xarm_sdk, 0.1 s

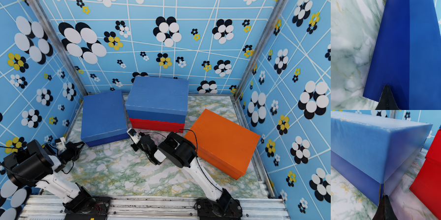R 367 161 29, 62 76 -19, 78 -61 10, 0. L 301 422 53, 87 -32 -37, 26 -35 90, 0. Camera -120 -68 873, 64 2 -77, 2 -100 -1
right.set_servo_cartesian([366.9, 161.4, 29.1, 152.3, -77.5, 79.0])
right.set_gripper_position(0)
left.set_servo_cartesian([301.0, 422.4, 52.8, 112.5, -12.7, 64.4])
left.set_gripper_position(0)

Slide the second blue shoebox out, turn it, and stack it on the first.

right.set_servo_cartesian([317.9, 180.6, 51.3, 148.1, -79.5, 93.7])
left.set_servo_cartesian([251.8, 388.5, 50.2, 113.9, -7.7, 63.2])
left.set_gripper_position(3)
